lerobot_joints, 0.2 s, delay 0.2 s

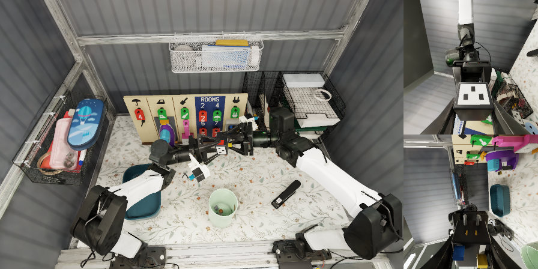R joints 22 79 67 -10 -54 76, 303 -35 330, 19 96 -22, -13 -20 -97, 48. L joints -29 87 45 61 57 67, 275 -3 327, 6 -98 19, -13 -20 -97, 48. Camera -112 57 900, 61 -1 -79, -4 -100 -2
{"right_j1.pos": 21.6, "right_j2.pos": 79.2, "right_j3.pos": 66.6, "right_j4.pos": -9.9, "right_j5.pos": -54.0, "right_j6.pos": 75.7, "right_grip.pos": 53, "left_j1.pos": -28.5, "left_j2.pos": 87.3, "left_j3.pos": 45.2, "left_j4.pos": 61.0, "left_j5.pos": 56.7, "left_j6.pos": 66.9, "left_grip.pos": 53}

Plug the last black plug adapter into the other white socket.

{"right_j1.pos": 21.6, "right_j2.pos": 79.0, "right_j3.pos": 66.4, "right_j4.pos": -9.9, "right_j5.pos": -54.0, "right_j6.pos": 75.7, "right_grip.pos": 4, "left_j1.pos": -27.4, "left_j2.pos": 86.3, "left_j3.pos": 44.3, "left_j4.pos": 62.1, "left_j5.pos": 58.3, "left_j6.pos": 65.8, "left_grip.pos": 72}
